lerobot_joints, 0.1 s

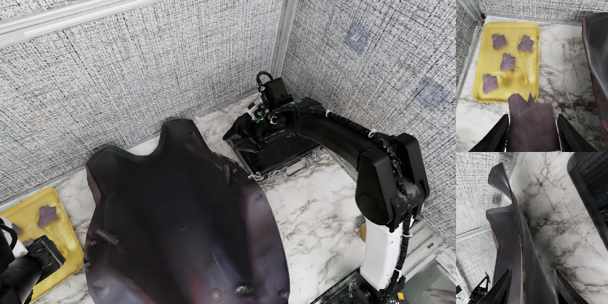R joints -3 119 95 -35 -43 50, 504 -221 148, 41 65 -64, -46 -45 -76, 47. L joints -5 93 81 -40 -11 -11, 432 293 212, 61 13 -78, 16 -99 -4, 52. Camera 152 -2 752, 46 -27 -85, -51 -86 -1
{"right_j1.pos": -3.0, "right_j2.pos": 119.3, "right_j3.pos": 94.7, "right_j4.pos": -35.1, "right_j5.pos": -43.4, "right_j6.pos": 49.6, "right_grip.pos": 52, "left_j1.pos": -5.3, "left_j2.pos": 93.5, "left_j3.pos": 81.2, "left_j4.pos": -40.2, "left_j5.pos": -11.1, "left_j6.pos": -10.7, "left_grip.pos": 57}

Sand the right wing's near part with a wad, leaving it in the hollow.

{"right_j1.pos": -3.6, "right_j2.pos": 126.8, "right_j3.pos": 107.2, "right_j4.pos": -49.7, "right_j5.pos": -50.1, "right_j6.pos": 40.4, "right_grip.pos": 51, "left_j1.pos": -10.3, "left_j2.pos": 89.5, "left_j3.pos": 86.1, "left_j4.pos": -49.1, "left_j5.pos": -17.3, "left_j6.pos": -17.8, "left_grip.pos": 12}
